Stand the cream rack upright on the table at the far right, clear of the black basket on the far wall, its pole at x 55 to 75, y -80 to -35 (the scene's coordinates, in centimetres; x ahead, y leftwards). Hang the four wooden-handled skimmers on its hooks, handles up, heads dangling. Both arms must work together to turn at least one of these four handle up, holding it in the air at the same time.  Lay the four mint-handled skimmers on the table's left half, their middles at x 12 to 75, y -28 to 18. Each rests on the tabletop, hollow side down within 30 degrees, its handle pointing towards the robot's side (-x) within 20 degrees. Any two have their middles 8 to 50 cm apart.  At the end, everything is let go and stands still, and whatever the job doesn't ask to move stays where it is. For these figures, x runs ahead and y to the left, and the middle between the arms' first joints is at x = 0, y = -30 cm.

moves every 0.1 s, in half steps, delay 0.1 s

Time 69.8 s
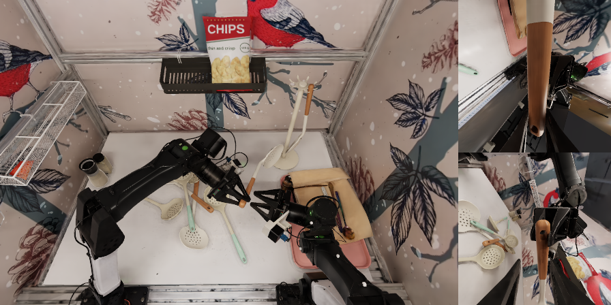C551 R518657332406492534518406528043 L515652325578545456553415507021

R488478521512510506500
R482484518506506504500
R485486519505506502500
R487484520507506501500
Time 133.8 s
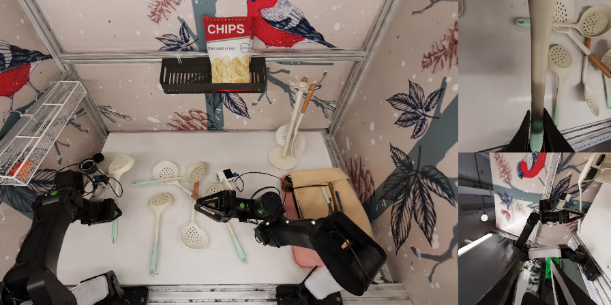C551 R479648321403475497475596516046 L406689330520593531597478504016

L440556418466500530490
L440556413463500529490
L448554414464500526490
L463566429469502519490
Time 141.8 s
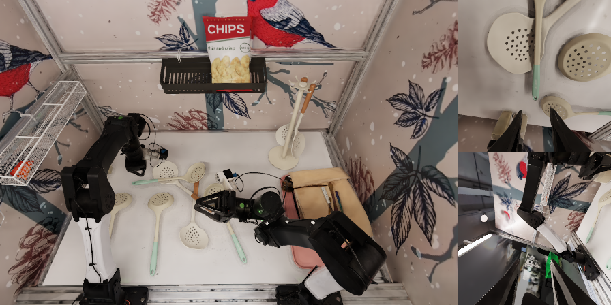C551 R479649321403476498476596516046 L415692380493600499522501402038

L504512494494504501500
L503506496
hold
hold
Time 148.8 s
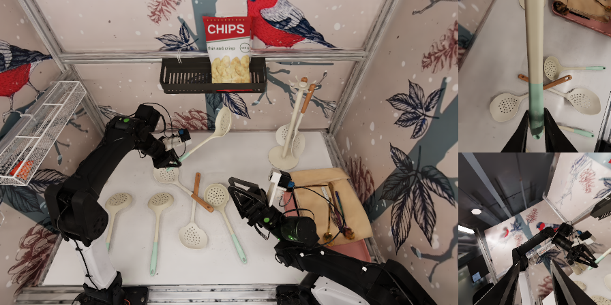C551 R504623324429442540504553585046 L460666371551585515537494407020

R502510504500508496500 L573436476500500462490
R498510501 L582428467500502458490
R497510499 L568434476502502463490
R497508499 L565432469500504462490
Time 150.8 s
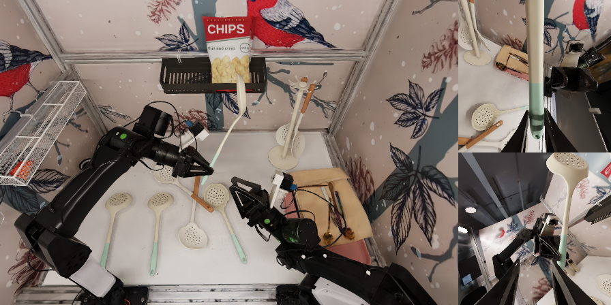C551 R504624324429444543508553584046 L491633338590542487510452413020

L518442458498514477490
L517446461497516479490
L516450464499514480490
L515452466499514480490
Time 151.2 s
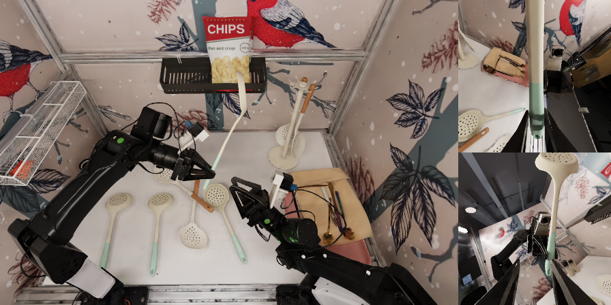C551 R504624324429444543508553584046 L493629333591536481504447416020

L512454470502512481490
L510456471505512482490
L509460473505510482490
L510464475504510485490
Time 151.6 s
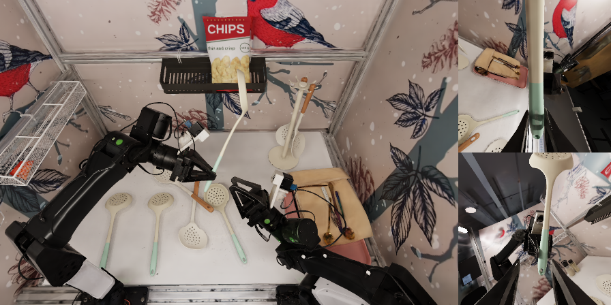C551 R504624324429444543508553584046 L494626330592533478500445417020

L510466475504510485490
L509468482506510486490
L507470488506508486490
L506472490507508488490
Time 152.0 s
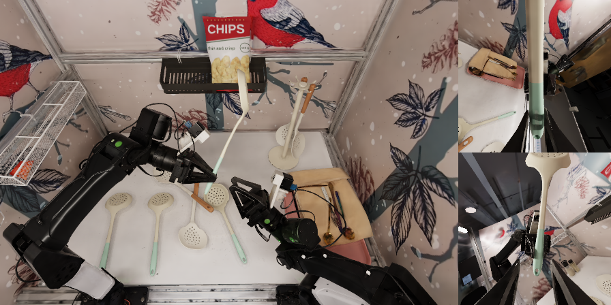C551 R504624324429444543508553584046 L494624328592531476498443418020

L506474490507506488490
L506476490510506489490
L506476490510506489490
L505478491508506489490
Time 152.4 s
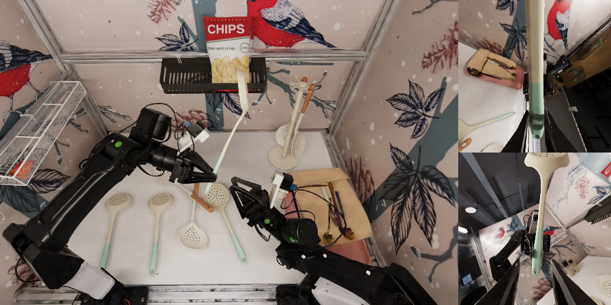C551 R504624324429444543508553584046 L494623327592529475495444418020

L504484494505504493490
L502492499
hold
hold
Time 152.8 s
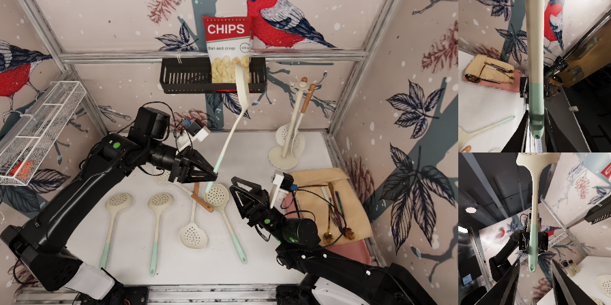C551 R504624324429443542508553584046 L495621326593526474492446416020

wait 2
R490474516497500504500
R482448531495500504500
R470428543494500505500
R463428551491502504500
R456452552488502499500
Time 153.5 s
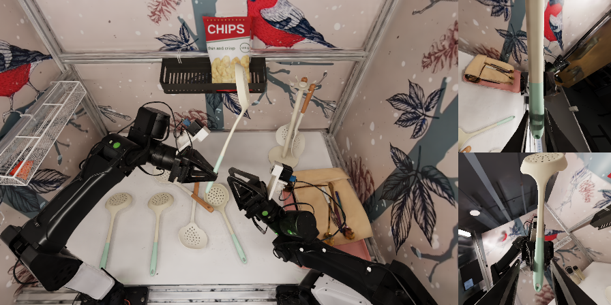C551 R501613328432439541505552585046 L495621326593526474492446416020

R451472550488502494500
R463490538490502494500
R477500527491504495500
R489504519494504496500
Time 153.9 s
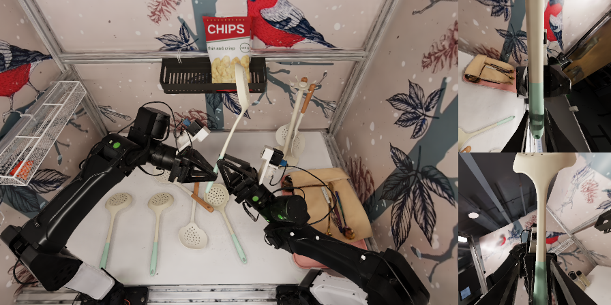C551 R496609332431441543505555584046 L495621326593526474492446416020

R492502515495504498500
R494502514
R494500514
R494500512
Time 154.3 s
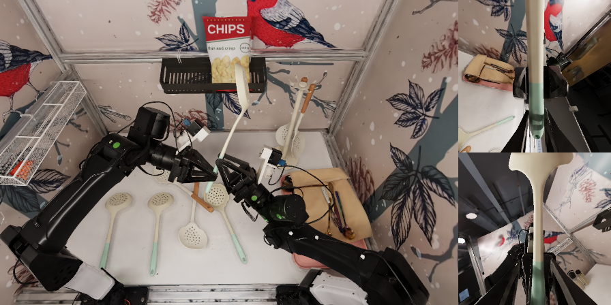C551 R496610333432442544506556583046 L495621326593526474492446416019

R496500506 L501504502
R497500504 L501504502
L501504502
L501504502
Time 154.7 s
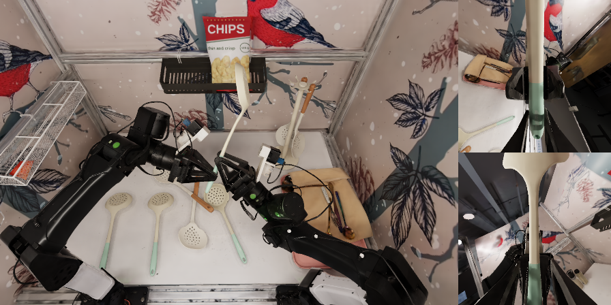C551 R495610334432443545507557582046 L495621326593526474492446416019

L501504502
hold
hold
L501504502
hold
L501504502
hold
L501504502
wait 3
R502500499502498499460
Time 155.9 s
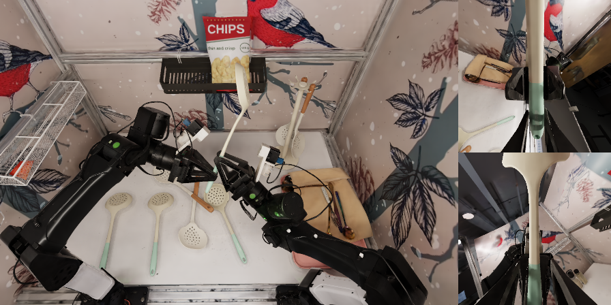C551 R495610334432443545507557582046 L495621326593526474492446416019

R502500499502498499460
R502500499500500500474
R502500499500500500485
R502498499500500500485
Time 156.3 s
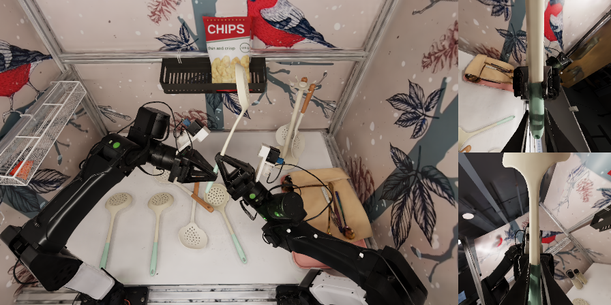C551 R495610334432443545507557582015 L495621326593526474492446416019

R503498501500500500485
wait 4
L500500500500500500527
L500500500500500500527
L500500500500500500523
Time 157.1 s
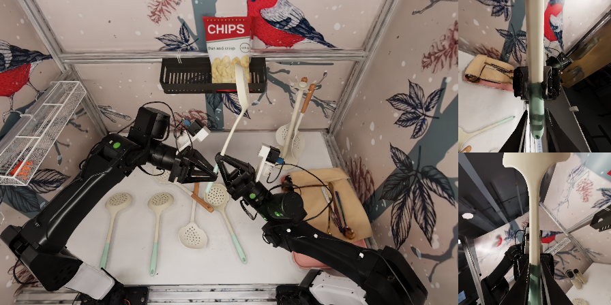C551 R495610334431444546507557582015 L495621326593526474492446416044

R501496497
R503496496
R503496496
R503496496
R516508488 L477492507
R532520480 L452486512
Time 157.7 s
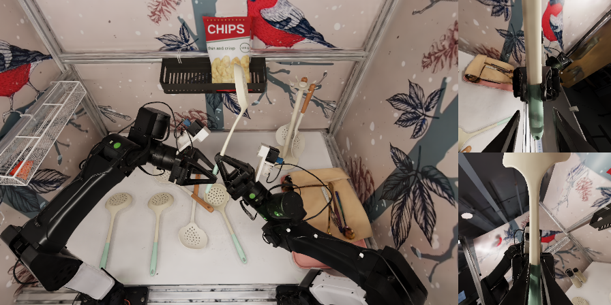C551 R495610334431444546507557582015 L495621326593527474492446416045

R528532493490508489490 L432478515
R515540513481514478490 L421472511
R499550534471518467490 L444480494495506498500
R487564551466522457490 L467490478492508497500
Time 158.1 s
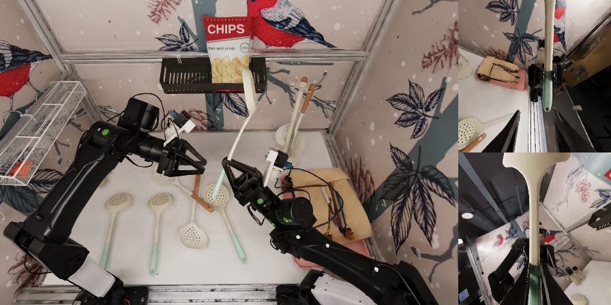C551 R499611331430448549511560580015 L485618333594528478495450414045

R483576561463526451490 L484496472490508498500
R486582562463526451490 L491492478492506497500
R488594563465526450490 L494488483494504496500
R488598563465526450490 L496488487494504496500
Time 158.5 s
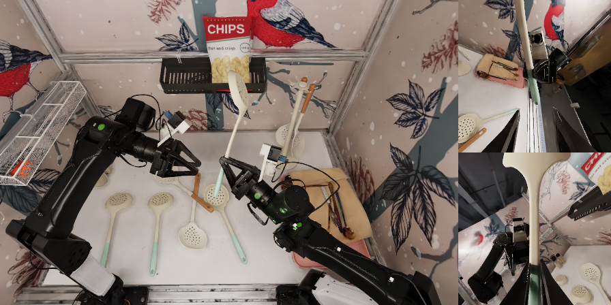C551 R497618338427471562531568567015 L484619331593529476494447415045

R488600568469526449490 L497486490496502495500
R488606572469524449490 L497490495
R493586554476518460490 L499496498
R497582553479516461490
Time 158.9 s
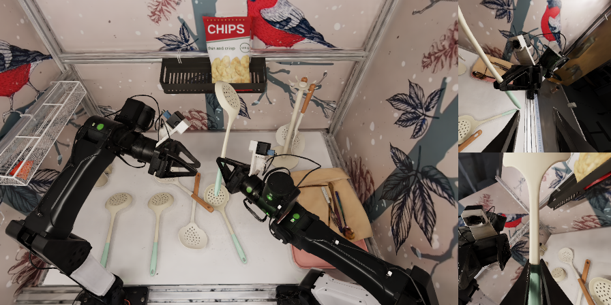C551 R495631347430498571551568553015 L483618329593526474492446416045

R495576554482516462490
R494562552487514469490
R491570555486514467490
R490574558485514465490
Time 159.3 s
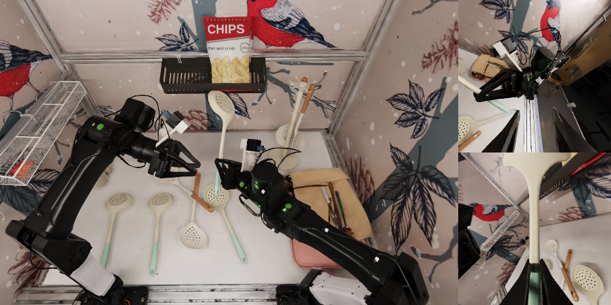C551 R493641353434515574563564544015 L483618329593526474491446416045

R490566558486514467490
R489568561488512466490
R492572562488512466490
R491574564488512466490
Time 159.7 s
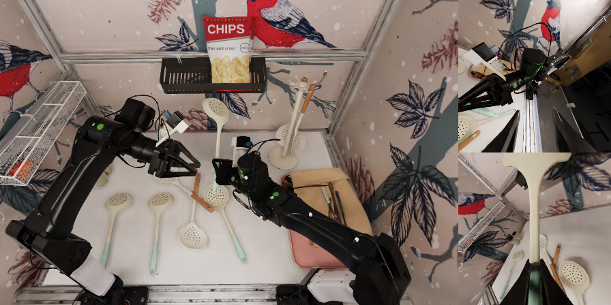C551 R491649360440529574573558536015 L483618329593526474492445417045

R489576565487512464490
R487576566487510464490
R487576569487510464490
R497558548491508473490
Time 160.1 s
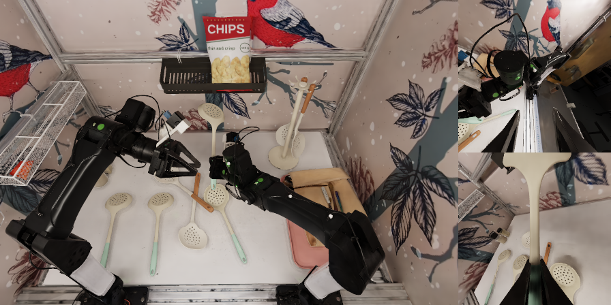C551 R487659370448544573582549529015 L484618330593526474492445417045

R498562547491508471490
R496564551490506469490
R487570566489508468490
R495566549489506472490
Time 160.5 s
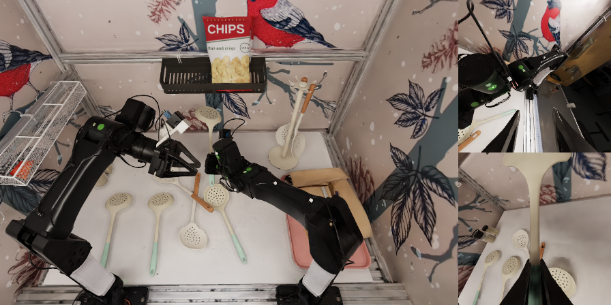C551 R484667379456555571588540524015 L484618330593526474492446417045

R499574545487506469490
R498574550486506467490
R491576564487506464490
R498570547488506470490
